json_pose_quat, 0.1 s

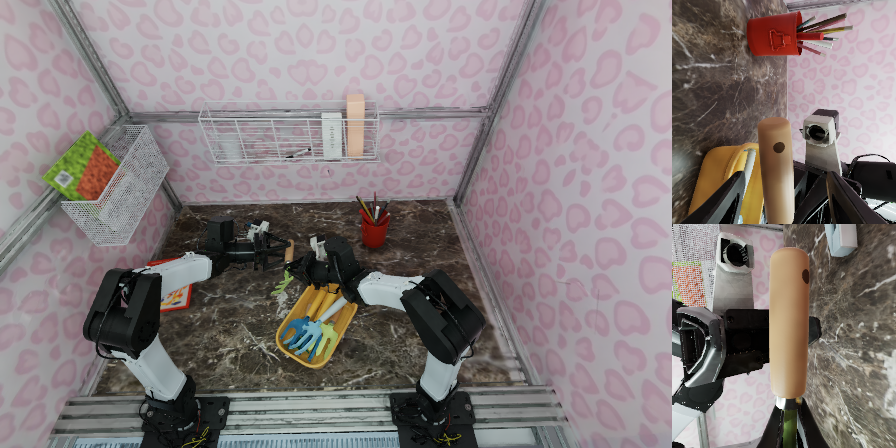R 316 56 161, 31 90 -30, -4 -30 -95, 11. L 373 76 167, 20 -94 -26, 1 -26 96, 58. Camera -152 -79 873, 66 0 -75, -2 -100 -2
{"right": {"position": [0.316, 0.056, 0.161], "rotation": [0.581, -0.798, 0.111, -0.115], "gripper": 0.011}, "left": {"position": [0.373, 0.076, 0.167], "rotation": [0.603, 0.791, 0.068, 0.077], "gripper": 0.058}}

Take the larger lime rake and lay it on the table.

{"right": {"position": [0.315, 0.057, 0.161], "rotation": [0.594, -0.790, 0.097, -0.119], "gripper": 0.000}, "left": {"position": [0.377, 0.066, 0.163], "rotation": [0.604, 0.790, 0.075, 0.072]}}
